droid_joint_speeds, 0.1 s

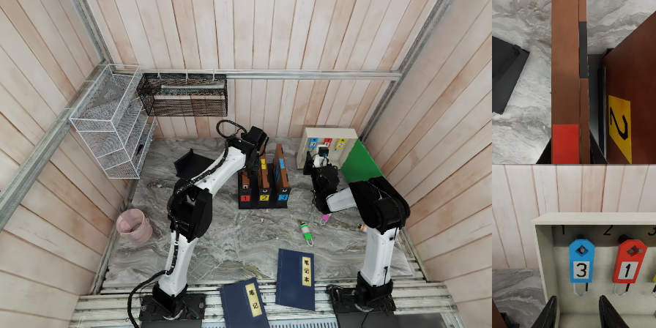R joints 14 119 49 71 15 -1, 521 -228 150, 100 -4 0, -4 -100 0, 42. L joints -32 126 116 -55 -14 -29, 468 62 143, 47 0 -89, 0 -100 0, 22. Camera -106 90 878, 62 -3 -78, -4 -100 1

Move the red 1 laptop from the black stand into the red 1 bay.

[0.00, 0.00, 0.00, 0.00, 0.00, 0.00, 0.55, -0.02, -0.07, -0.28, 0.28, -0.07, 0.00, 1.00]
